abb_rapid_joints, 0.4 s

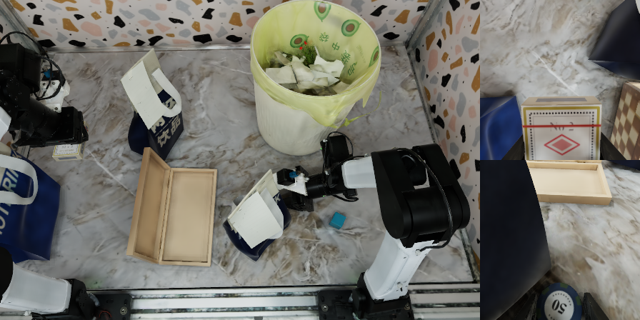R joints 7 111 41 -10 -60 -78, 262 -124 12, -2 87 -49, 100 2 -1, 42. L joints 3 94 89 -73 2 -1, 337 318 197, 22 -3 -98, 5 -100 4, 55. Camera -21 -40 843, 42 0 -91, -2 -100 -1
T_ROB_R: MoveAbsJ [7.3,110.6,41.0,-10.1,-59.8,-77.6], vmax, fine, tool0;
T_ROB_R: g_MoveTo 42.3;
T_ROB_L: MoveAbsJ [2.5,93.6,88.9,-73.0,1.8,-0.5], vmax, fine, tool0;
T_ROB_L: g_MoveTo 54.9;

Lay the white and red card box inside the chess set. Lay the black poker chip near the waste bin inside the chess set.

T_ROB_R: MoveAbsJ [7.5,110.1,40.9,-11.4,-57.9,-77.6], vmax, fine, tool0;
T_ROB_R: g_MoveTo 34.0;
T_ROB_L: MoveAbsJ [-5.3,80.5,83.8,-77.9,-0.6,-6.5], vmax, fine, tool0;
T_ROB_L: g_MoveTo 44.2;
